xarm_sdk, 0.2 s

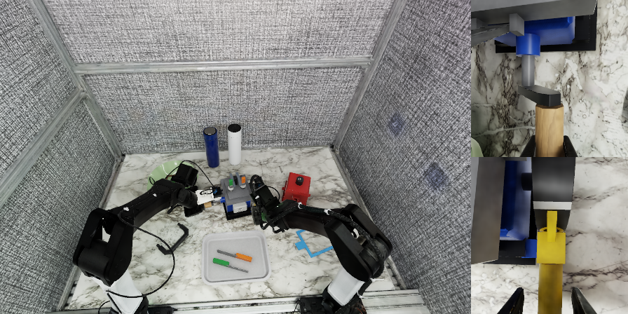R 337 -115 53, 53 12 -84, 21 -98 -1, 40. L 357 119 92, 28 -33 -90, -96 -20 -22, 20. Camera -124 6 885, 68 -3 -73, -5 -100 -1
right.set_servo_cartesian([337.4, -114.8, 53.2, -179.4, -32.8, 11.8])
right.set_gripper_position(364)
left.set_servo_cartesian([357.2, 119.2, 91.8, -166.2, -21.8, -83.6])
left.set_gripper_position(184)

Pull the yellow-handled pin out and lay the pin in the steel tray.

right.set_servo_cartesian([335.7, -113.5, 52.7, -179.3, -32.7, 12.3])
right.set_gripper_position(373)
left.set_servo_cartesian([357.3, 119.4, 87.8, -166.6, -21.3, -82.9])
left.set_gripper_position(34)
